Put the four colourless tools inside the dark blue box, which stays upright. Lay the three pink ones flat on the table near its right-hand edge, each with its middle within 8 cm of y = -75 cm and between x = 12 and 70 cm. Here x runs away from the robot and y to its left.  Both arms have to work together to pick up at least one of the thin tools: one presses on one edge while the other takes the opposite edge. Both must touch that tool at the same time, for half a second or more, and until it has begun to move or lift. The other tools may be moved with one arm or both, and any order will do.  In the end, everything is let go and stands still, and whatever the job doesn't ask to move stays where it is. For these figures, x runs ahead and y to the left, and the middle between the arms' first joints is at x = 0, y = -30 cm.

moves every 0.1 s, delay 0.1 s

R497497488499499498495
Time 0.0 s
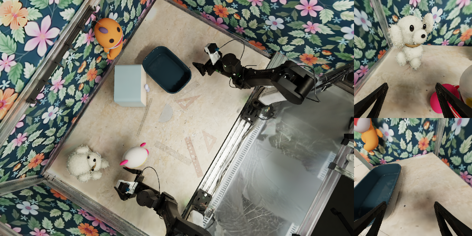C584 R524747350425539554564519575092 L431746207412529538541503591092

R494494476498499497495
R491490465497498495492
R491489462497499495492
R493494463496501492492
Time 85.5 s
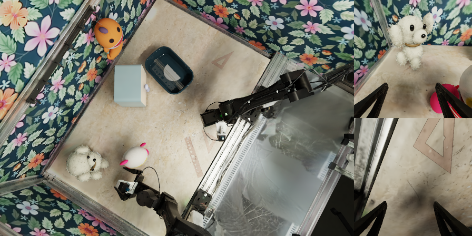C584 R548762271504600498400504496090 L431746207412529538541503591092

R482496459502492504500
R485495471502495504500
R487495474501496505500
R488495477501496504500
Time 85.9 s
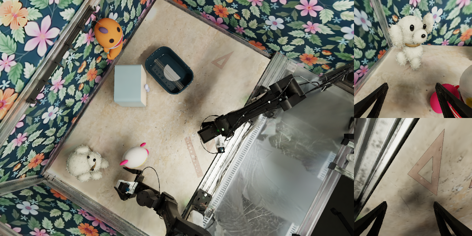C584 R545763261503600500401503487090 L431746207412529538541503591092

R488496475501495504500
R490496479501496504500
R492495483501497504500
R492495485501497504500
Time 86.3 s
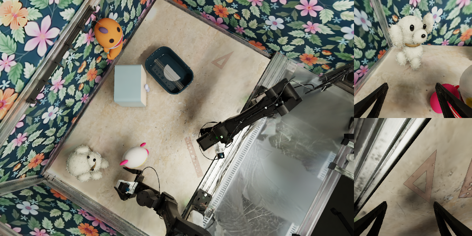C584 R543763255503600500402503482090 L431746207412529538541503591092

R491495485501497503500
R492496487501498503500
R493496488501498503500
R495495489502498503500
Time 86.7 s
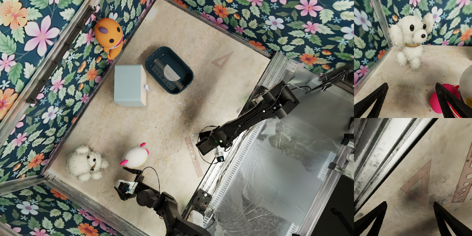C584 R542763251502600500402502479090 L431746207412529538541503591092

R494495488502498503500
R495495491501498503500
R496495494
R497496497
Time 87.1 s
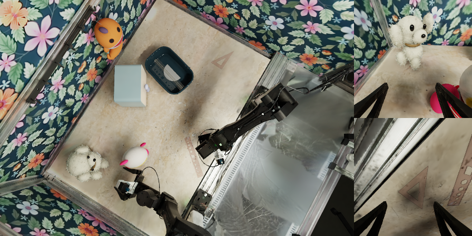C584 R541763249502600500403502476090 L431746207412529538541503591092

R497496497
R497495497
R497496497
R496496497
R497496498
R498498500
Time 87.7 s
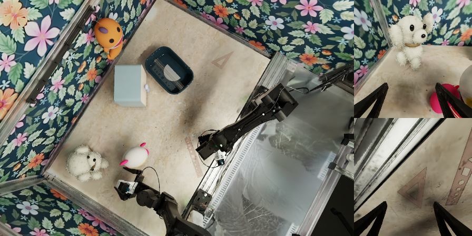C584 R540762248500600501403500476090 L431746207412529538541503591092

hold
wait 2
R502508501
R503515501
R504520502
